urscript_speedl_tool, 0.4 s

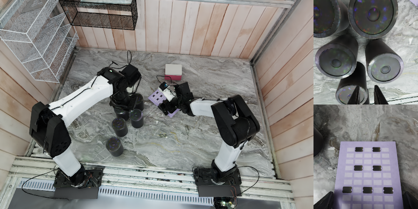R 57 840 494, -49 72 49, 70 -1 72, 91. L -123 732 389, 6 100 6, 97 -5 -24, 19. Camera 871, 1 87 49, 100 -1 0

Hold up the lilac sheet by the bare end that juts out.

speedl(in_tool([0.000, 0.001, 0.002, -0.01, 0.00, 0.00]), a=5) # right
rq_move(38) # right
speedl(in_tool([0.000, 0.000, 0.000, 0.00, 0.00, 0.00]), a=5) # left
rq_move(204) # left
